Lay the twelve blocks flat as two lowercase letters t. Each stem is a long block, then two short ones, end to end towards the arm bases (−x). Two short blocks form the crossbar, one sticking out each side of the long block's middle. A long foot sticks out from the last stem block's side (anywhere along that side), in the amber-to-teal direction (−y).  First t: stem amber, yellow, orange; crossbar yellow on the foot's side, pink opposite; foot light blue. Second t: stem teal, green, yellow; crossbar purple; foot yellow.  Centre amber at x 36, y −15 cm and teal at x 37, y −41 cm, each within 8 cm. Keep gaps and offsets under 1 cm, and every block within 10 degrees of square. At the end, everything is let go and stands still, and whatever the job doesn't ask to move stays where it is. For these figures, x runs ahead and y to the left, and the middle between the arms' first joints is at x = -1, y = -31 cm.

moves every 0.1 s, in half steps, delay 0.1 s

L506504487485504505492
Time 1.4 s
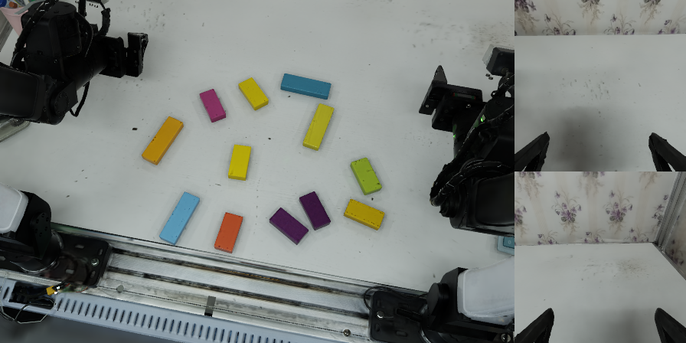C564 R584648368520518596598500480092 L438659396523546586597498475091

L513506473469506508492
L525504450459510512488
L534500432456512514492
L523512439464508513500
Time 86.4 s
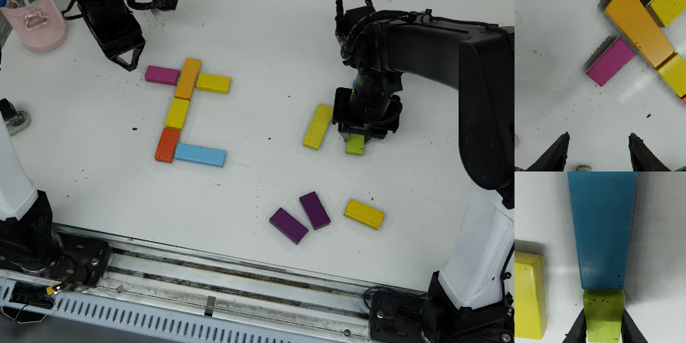C564 R543679355500600498599500483029 L440662384500600500554500416054

hold
R500498502500500500526
R500500502500500500526
R500490502500500500518
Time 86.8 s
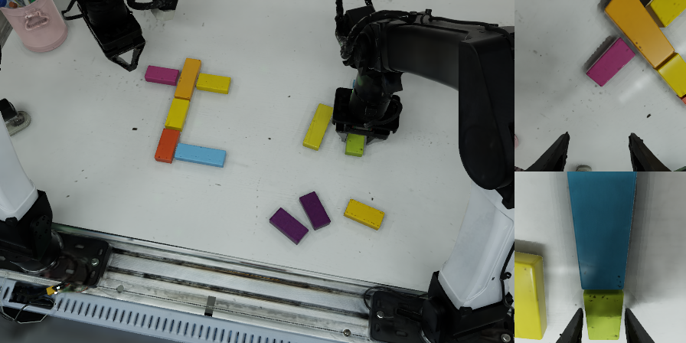C564 R543679355500600498599500483045 L440662384500600500554500416054

R500480502
R500460502500486500500
R499440504502472500500
R488438488502458502500
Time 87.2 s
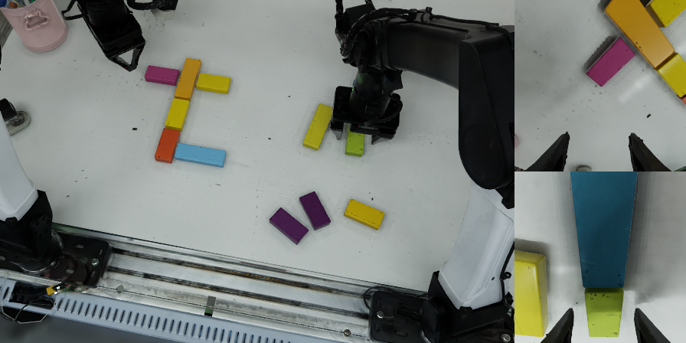C564 R543678355500600498599499485054 L440662384500600500554500416054

R476442470502450502500
R461450446502450502500
R446460429502450500500
R449470422500456500500
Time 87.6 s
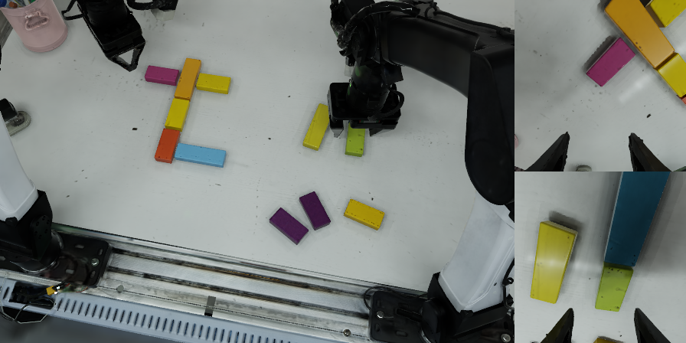C564 R538671351500600499600500508054 L440662384500600500554500416054

R452476421500460500496
R453478425500464500500
R451480426500464500500
R447482425500464500500
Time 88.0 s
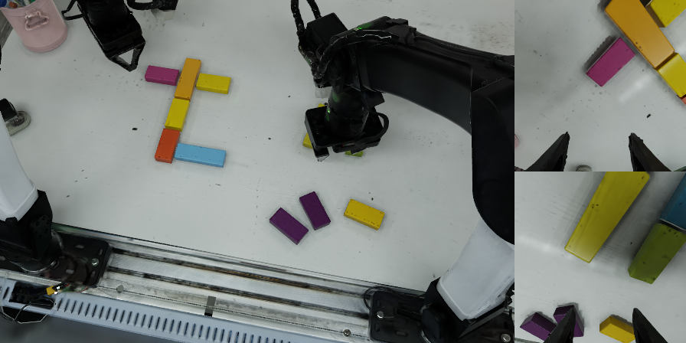C564 R531669342501600499597499525051 L440662384500600500554500416054

R449486422500466502500
R453486423500466502500
R451488424500468502500
R452490428500468502500
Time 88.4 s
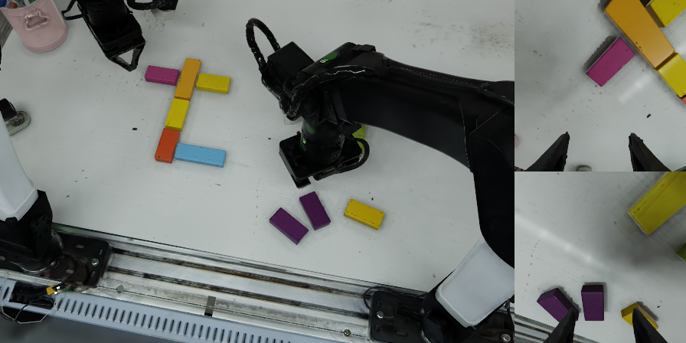C564 R521668329502600499589499545051 L440662384500600500554500416054

R454492431500472502500
R470492449500480502500
R476494458501482504500
R481498465501480504500
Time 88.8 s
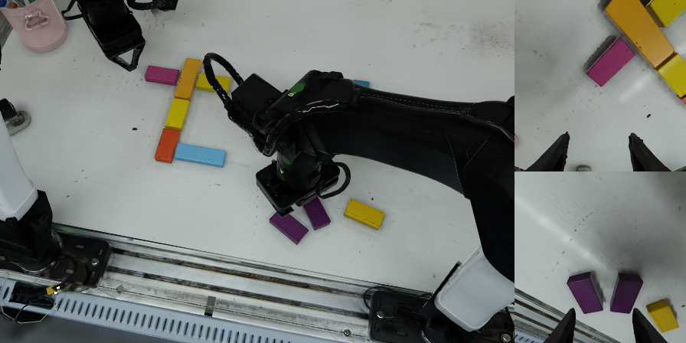C564 R514669322502600498583499556051 L440662384500600500554500416054

R481500463501478504500
R481498467503478504500
R485496476503482504500
R492498489503482504500
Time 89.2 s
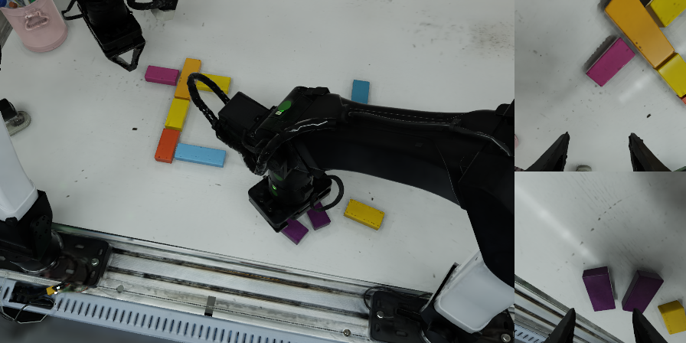C564 R512670317503600498577499563051 L440662384500600500554500416054

R498502498501480504500
R500508502501476504500
R503512504500474502500
R505514503500474502500
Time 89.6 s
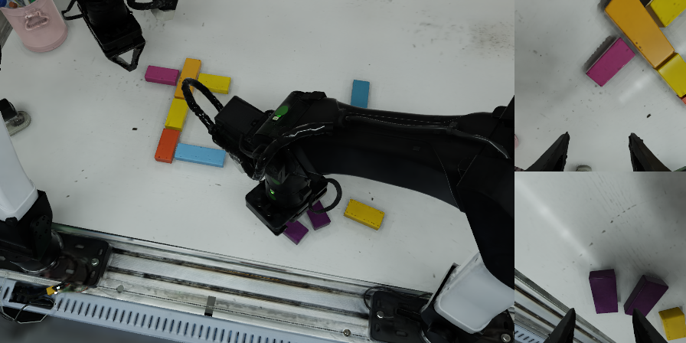C564 R511671317502600499571499571051 L440662384500600500554500416054

R504512501500480502500
R504510499500488500500
R504506497500492500500
R504504497
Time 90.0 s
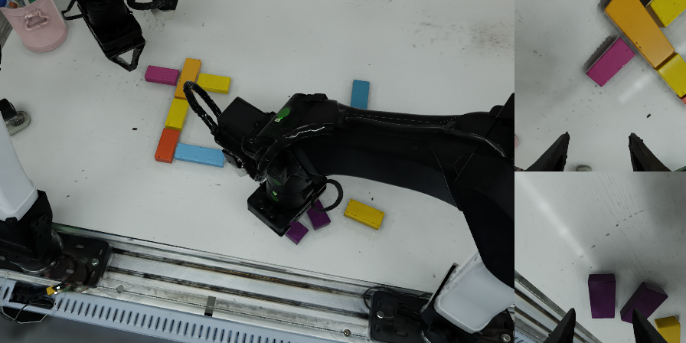C564 R511672317501600500567499575051 L440662384500600500554500416054

R504502497
R506502497
R504502497
hold
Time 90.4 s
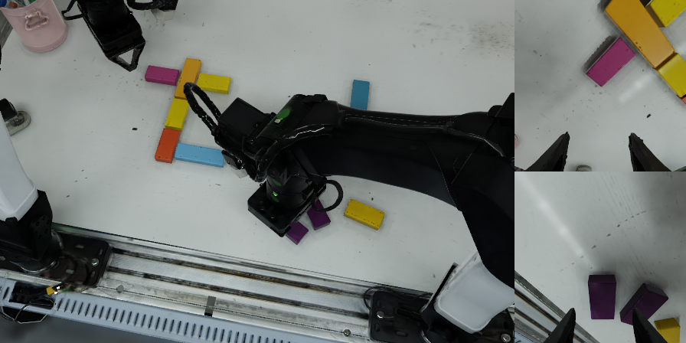C564 R511672317502600499565499576051 L440662384500600500554500416054

hold
hold
hold
R500510500500500500495
R500518500500500500495
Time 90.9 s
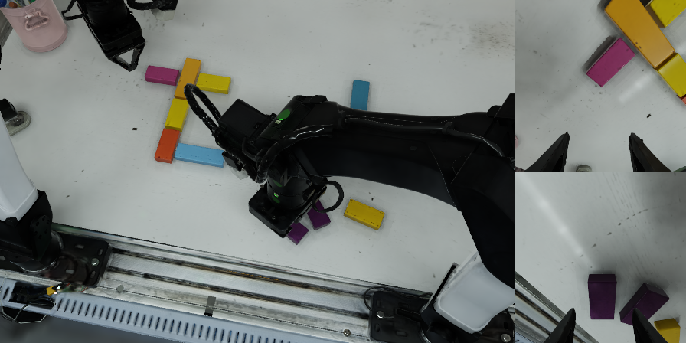C564 R511673317502600499565499576050 L440662384500600500554500416054

R500524500
R498526500
R496520503
R496518503
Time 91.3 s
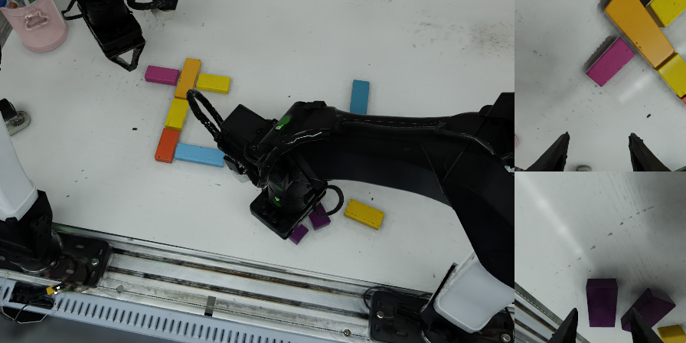C564 R512676317502600499565499576046 L440662384500600500554500416054

R496518503
R498522500
R500522500
R498516500
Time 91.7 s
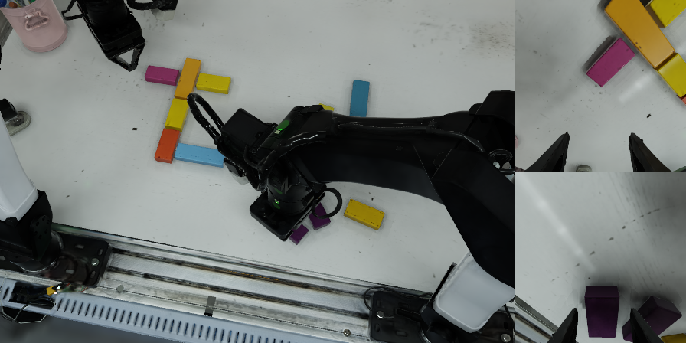C564 R511678317502600499565499576046 L440662384500600500554500416054

R498510500
R498506500
R500504500
R500504498
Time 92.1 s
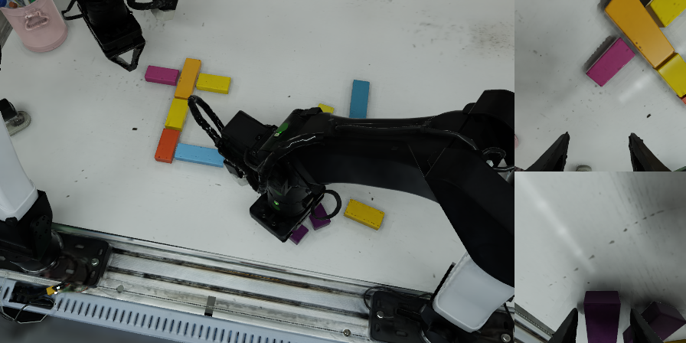C564 R511679317501600500565499576046 L440662384500600500554500416054

R500504498
hold
hold
hold
R498500500500500500471
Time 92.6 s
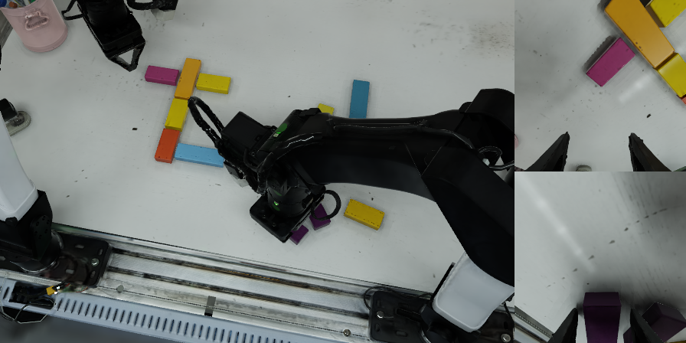C564 R511680317502600499565499576046 L440662384500600500554500416054

R498500500500502500471
R498500500500502500485
R498500502500500500490
R500492502500500500490
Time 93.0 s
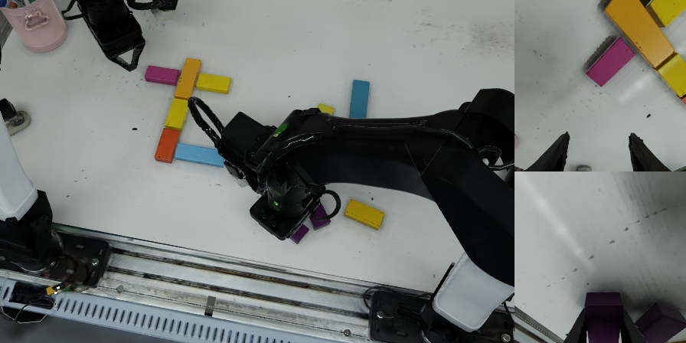C564 R511680317502600499565499576028 L440662384500600500554500416054

R498482502500500502490
R498458500
R496434501
R507430517501494504490
R520436531501486504490
R543454547500482502490
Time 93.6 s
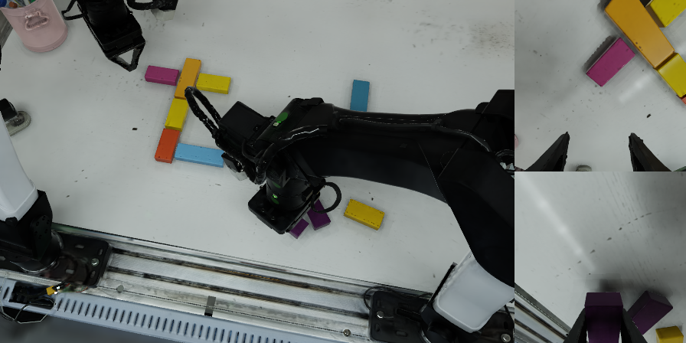C564 R511674319501600499564500577028 L440662384500600500554500416054

R556466557500478500490
R553470555502478502490
R550468562503474504490
R549470564505472503490
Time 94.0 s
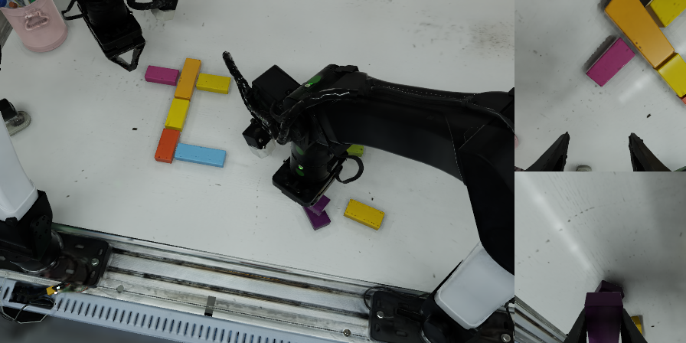C564 R520672327502600497561501579028 L440662384500600500554500416054

R549472566505474503490
R551478566502474502490
R555486565502472500490
R555490563500472498490
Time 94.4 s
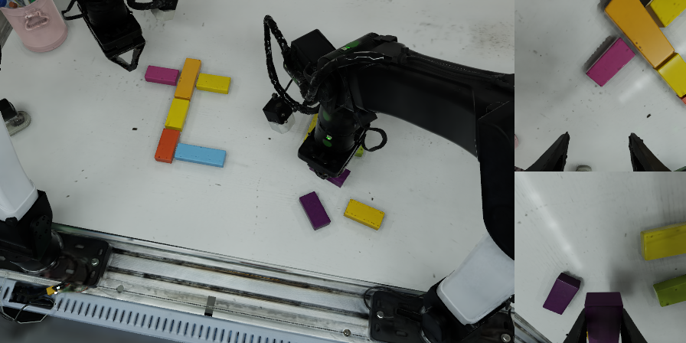C564 R528669338500600499555501584028 L440662384500600500554500416054

R557490563500472498490
R555488565502472498490
R555488563502474498490
R557490563502474498490
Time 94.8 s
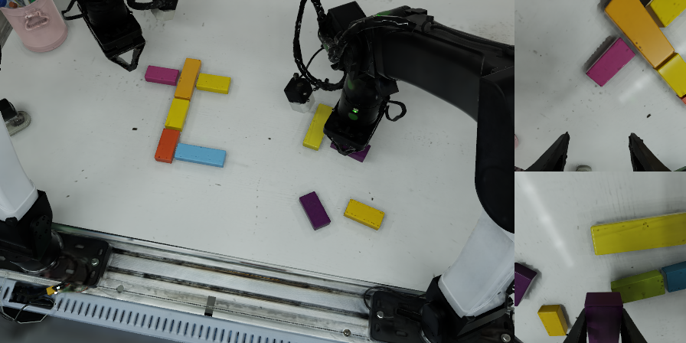C564 R537669349500600499547501588028 L440662384500600500554500416054

R559492562500474498490
R558494560500474498490
R559496562500474498490
R558496560500474498490
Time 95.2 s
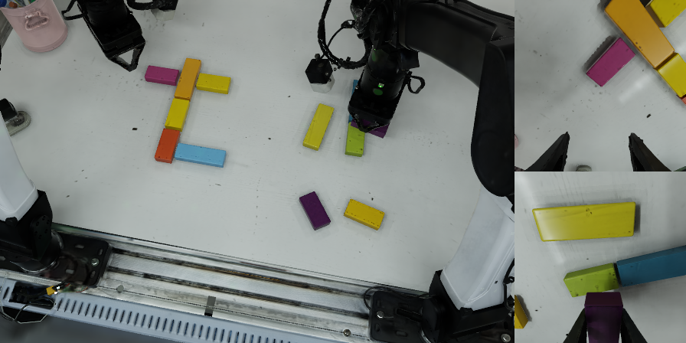C564 R546669360500600499540501592028 L440662384500600500554500416054

R556496559498474498490
R553502553498474498490
R545506544498472498490
R533506526498476498490
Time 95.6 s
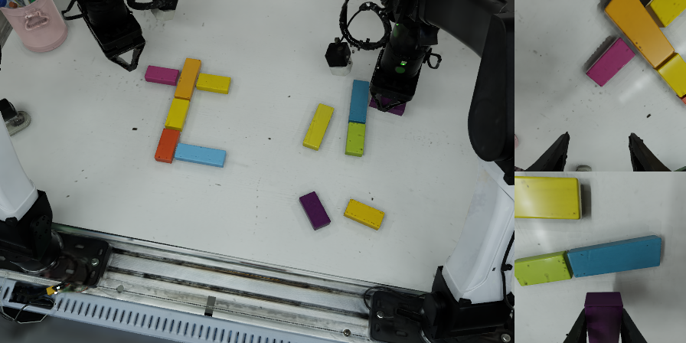C564 R555671370499600500531500595028 L440662384500600500554500416054

R517514513498476498490
R505518507498478498490
R501522508498480498490
R501516508500486498490
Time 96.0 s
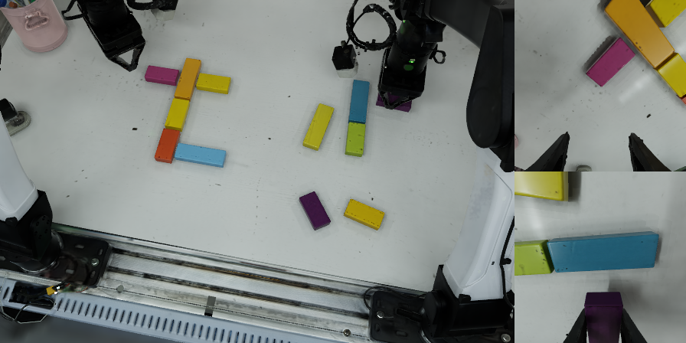C564 R558674373500600498522502598028 L440662384500600500554500416054

R497510507502490498490
R495506507502494500490
R491510504
R490512500
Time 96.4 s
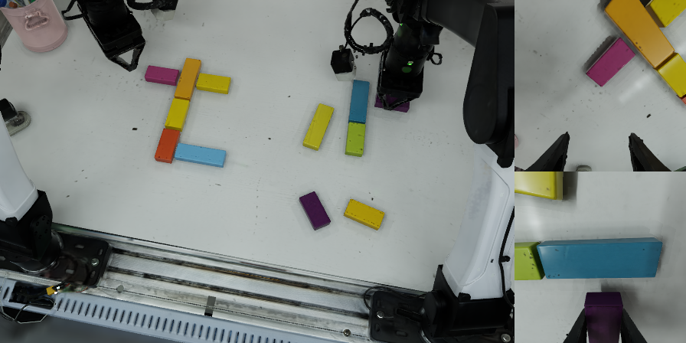C564 R558676374500600499519501598028 L440662384500600500554500416054

R485514499
R481514497
R483512495
R489508494
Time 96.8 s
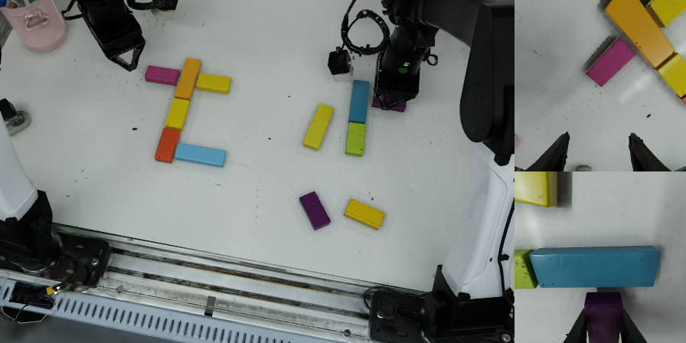C564 R556678375500600500518500598028 L440662384500600500554500416054

R493506493
R495504493
R494504491
R494504491
R497504493
R497504493
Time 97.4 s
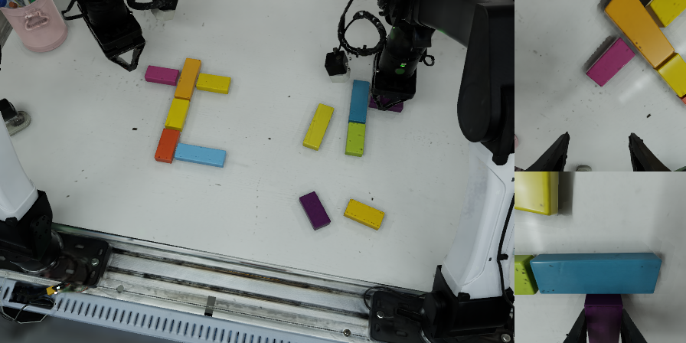C564 R555678375500600500517500599028 L440662384500600500554500416054

R499504492
R499502494
R499500496
hold
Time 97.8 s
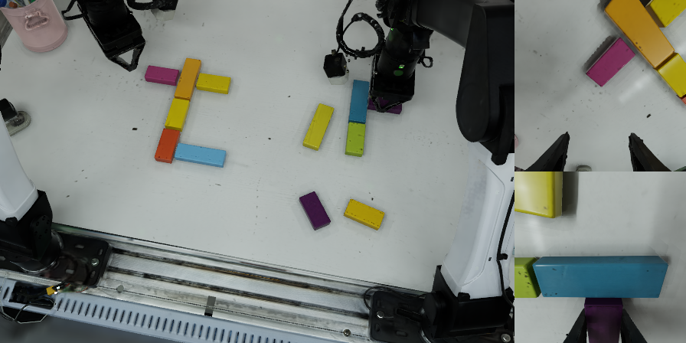C564 R555679374500600499517501599028 L440662384500600500554500416054

hold
hold
hold
hold
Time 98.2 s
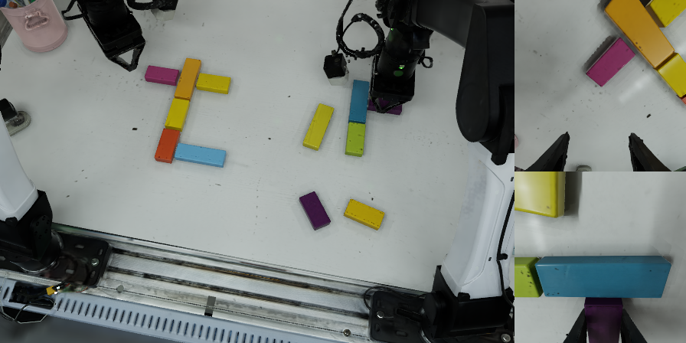C564 R555679374500600498517502599028 L440662384500600500554500416054

hold
R500500502502500500527
R500500502502500500527
R500490502502500500519
R500482502
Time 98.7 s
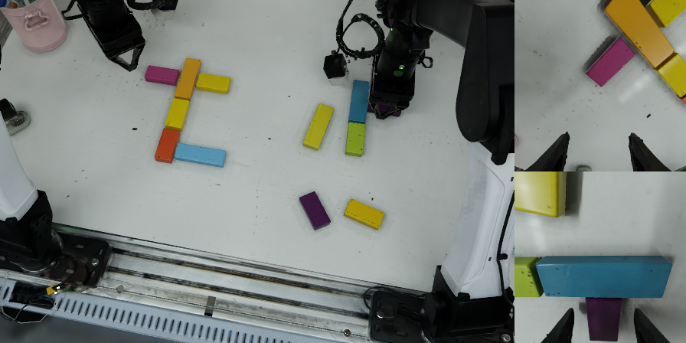C564 R555679374500600498517502599054 L440662384500600500554500416054

R500462502502504500500
R501446504502508500500
R496438489504510499500
R492440469506512499500
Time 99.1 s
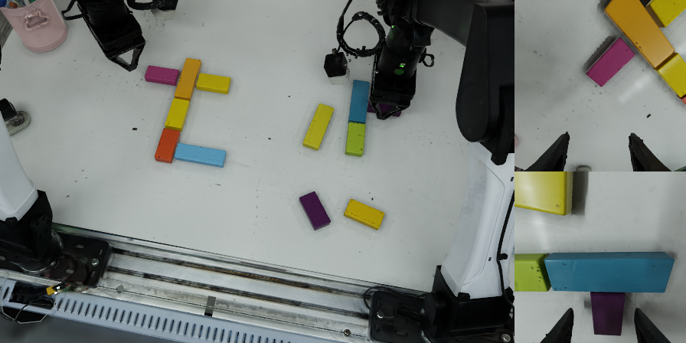C564 R555677373500600496519504598054 L440662384500600500554500416054

R486446439506512499500
R483454420506510499500
R483462422506510501500
R484468426508510500500
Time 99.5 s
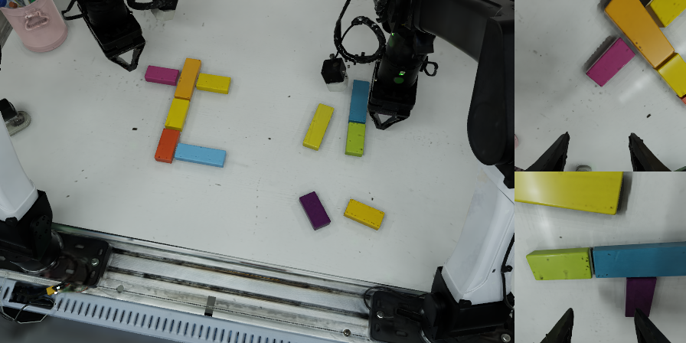C564 R552671360501600494523506597054 L440662384500600500554500416054

R483474432510512500500
R481476430511512502500
R481478430511512502500
R480480428511512502500
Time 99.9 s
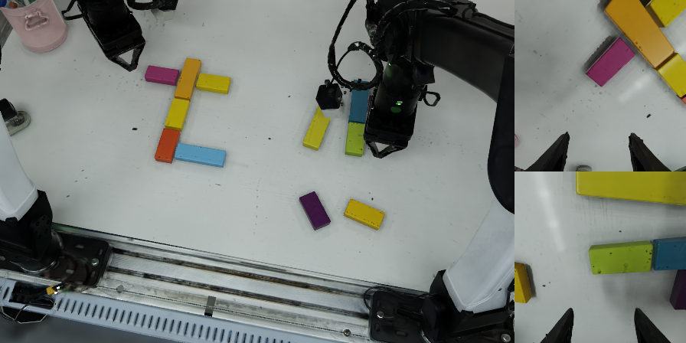C564 R550669346502600494527506596054 L440662384500600500554500416054

R478484429511512502500
R478488427511512502500
R479490431511514502500
R482492436511514504500
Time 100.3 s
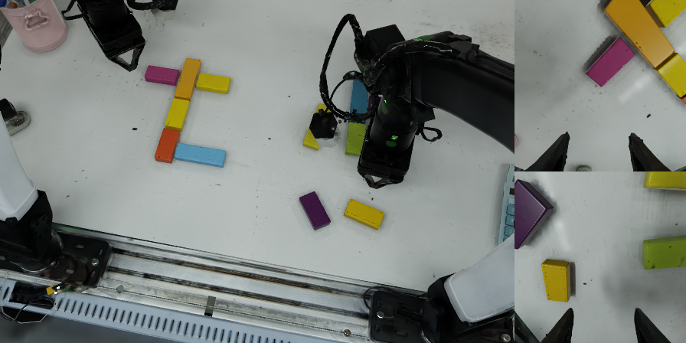C564 R547669334502600495530505595054 L440662384500600500554500416054

R486492456509512504500
R487496466509512504500
R489500474507512505500
R488504472507510503500
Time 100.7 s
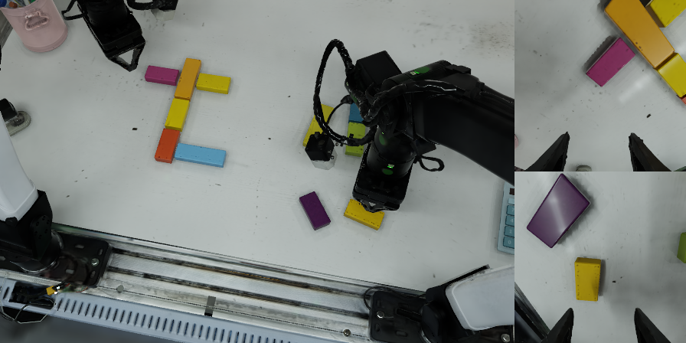C564 R545669325502600496534503594054 L440662384500600500554500416054

R490502480507510505500
R489500486509508504500
R491502498509508504500
R491506506509508504500
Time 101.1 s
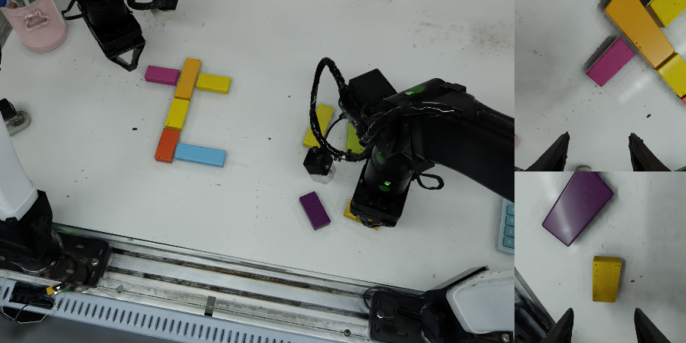C564 R544670319503600495537503593054 L440662384500600500554500416054

R492510512507508505500
R494512513507508505500
R494512511505506505500
R496508509505504505500
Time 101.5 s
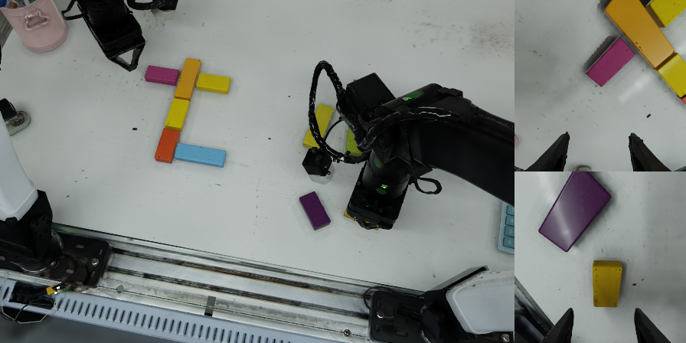C564 R544672320503600496540502592054 L440662384500600500554500416054

R495504507505504505500
R495502507505502505500
R497500507505502503500
R497500505
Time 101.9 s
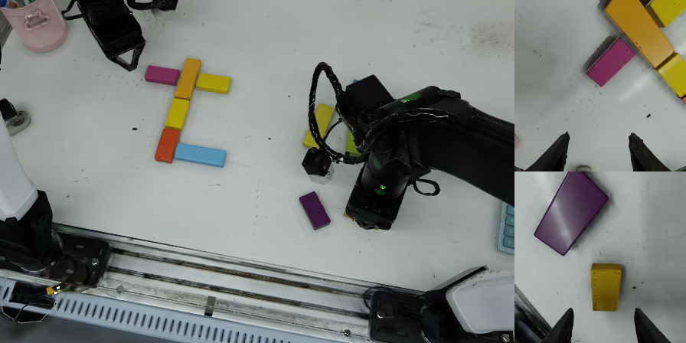C564 R544673320503600497541502591054 L440662384500600500554500416054

R497500505
R497500505
R497498505
R499496504
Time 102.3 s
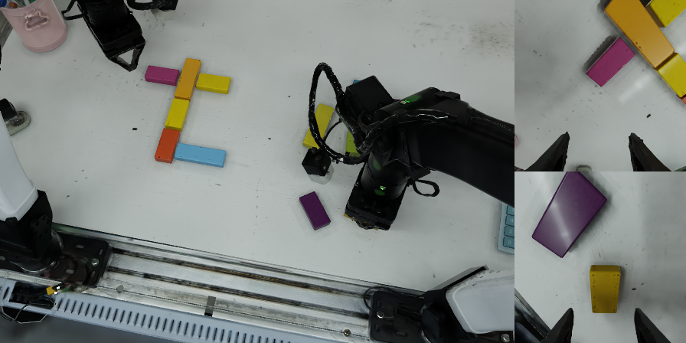C564 R543673320502600498541501591054 L440662384500600500554500416054

R498496502
hold
hold
hold
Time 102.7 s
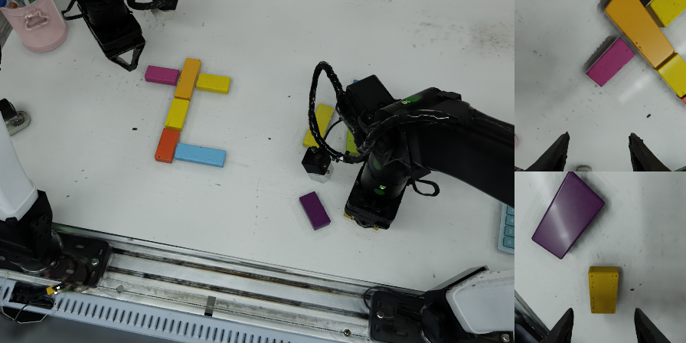C564 R543673321502600498541501591054 L440662384500600500554500416054

hold
R500512500
R500520500
R500526500
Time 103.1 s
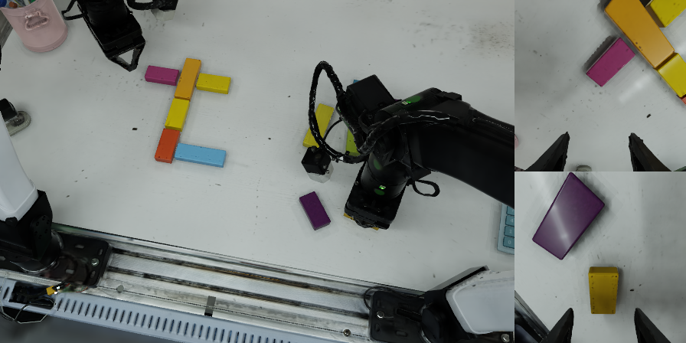C564 R543673321501600499541501591054 L440662384500600500554500416054

R500526500
R498520502
R498520502
R498522502
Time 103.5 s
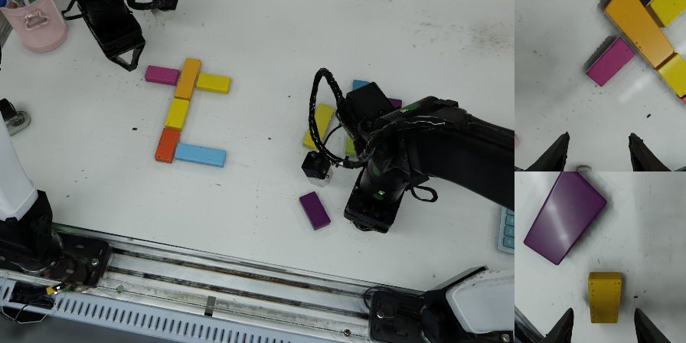C564 R543676321501600500541500591054 L440662384500600500554500416054

R500526500
R502526498
R500518500
R500512500
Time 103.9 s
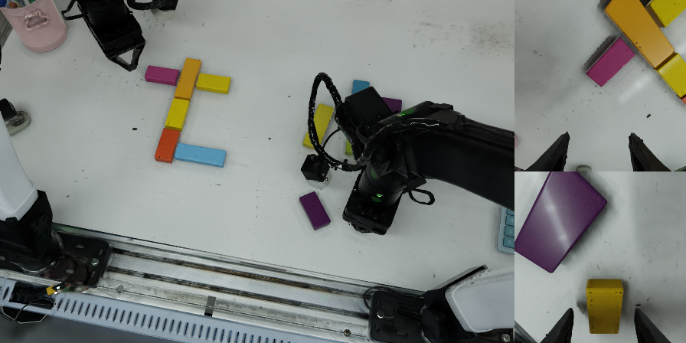C564 R543679320501600499541500591054 L440662384500600500554500416054

R500508500
R502508500
R502508498
R502508498
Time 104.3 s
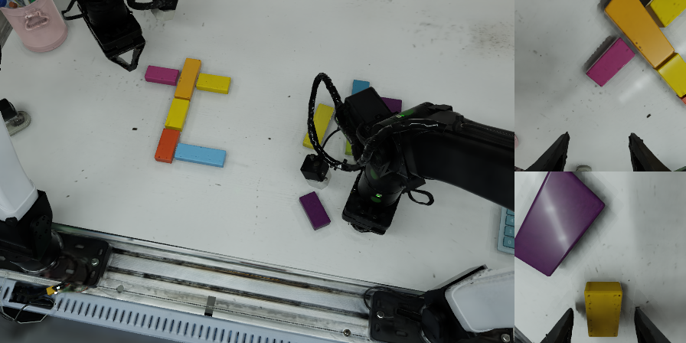C564 R543679321501600500541500591054 L440662384500600500554500416054

R502506498
R502504498
hold
hold
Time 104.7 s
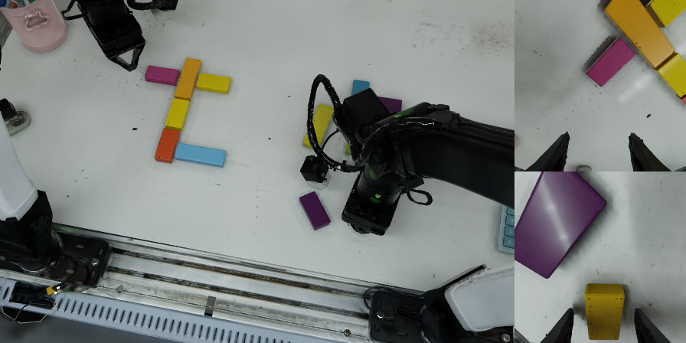C564 R543679321501600499541501591054 L440662384500600500554500416054

hold
R500502500500500500465
R500502500500500500465
R500500500500500500481
R500500500500500500491
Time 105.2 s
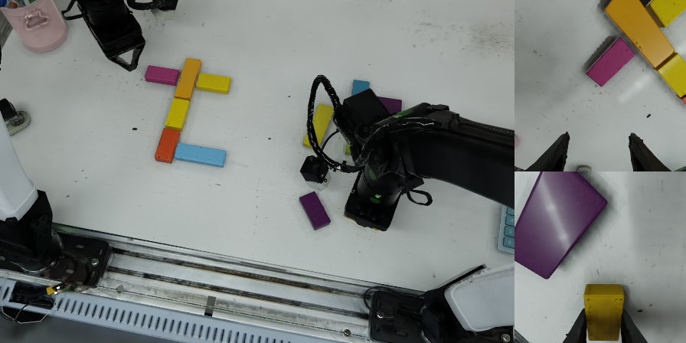C564 R543680321501600499541501591028 L440662384500600500554500416054

R500490500500500500491
R500482500500500500491
R500458500500518500490
R498434502500534502490
R496432513502548502490
R493444518504554501490
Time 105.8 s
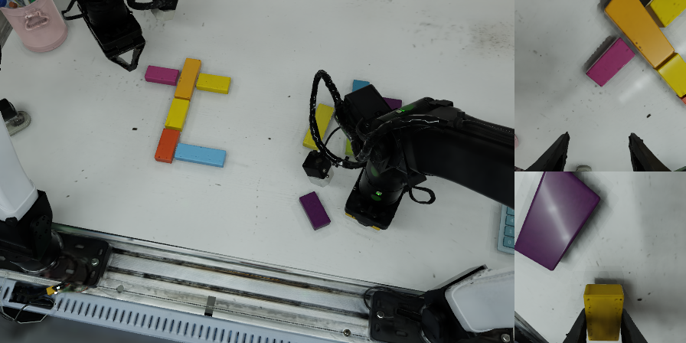C564 R543676321501600498548501587028 L440662384500600500554500416054

R496464519500558500490
R496474523500560500490
R493478536500562500490
R491480540502562500490
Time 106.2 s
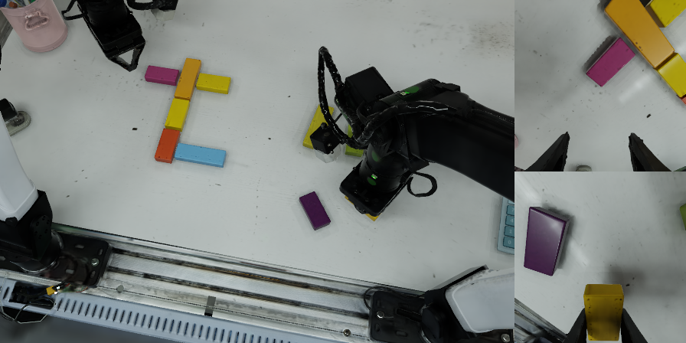C564 R543671323501600498570501572028 L440662384500600500554500416054

R490482545502562500490
R490484545502562502490
R490486545502562502490
R490488545504562499490
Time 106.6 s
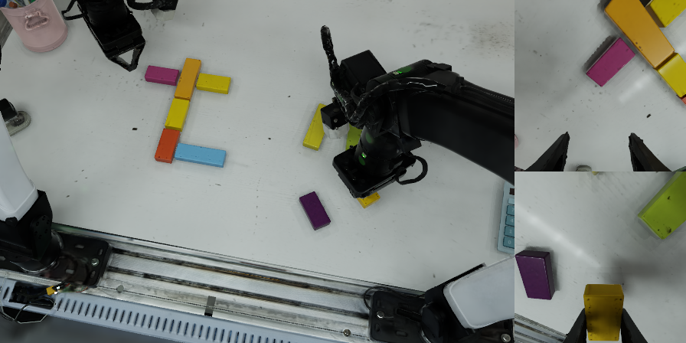C564 R541671329501600497588501548028 L440662384500600500554500416054

R488490545504562499490
R491492547504562499490
R492496544504562499490
R493500540506562501490
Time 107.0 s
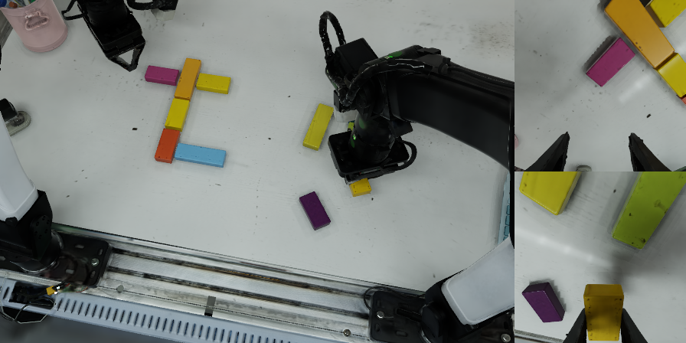C564 R540671334501600496598500517028 L440662384500600500554500416054

R494510532506558501490
R495514529506552501490
R495518527506544501490
R498514523506532499490
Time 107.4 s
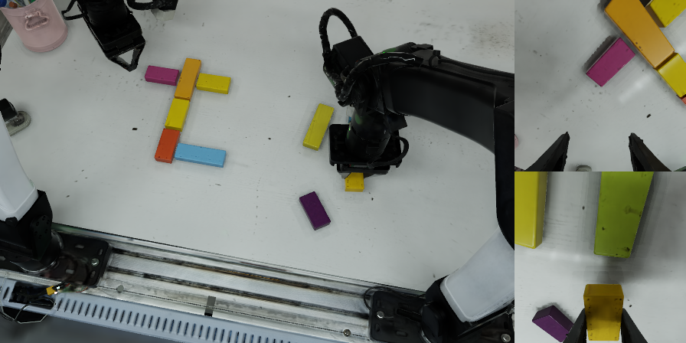C564 R540674336501600496600499495028 L440662384500600500554500416054

R500512520506522499490
R505512517506512499490
R507514515504508499490
R509512513
